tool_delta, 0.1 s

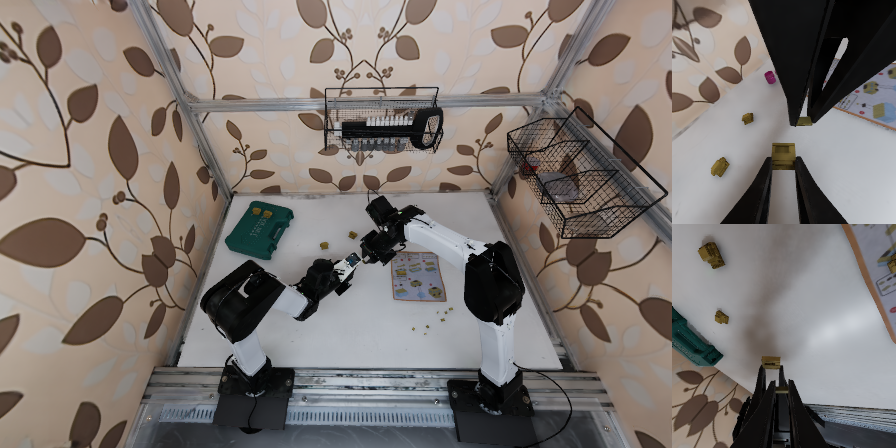R 68 766 476, -40 91 7, 64 34 -69, 13. L 17 800 471, 58 43 69, 62 32 -72, 24. Camera 881, -3 78 63, 100 4 0

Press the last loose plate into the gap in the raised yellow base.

R492485502500501504487 L500500500500500500476
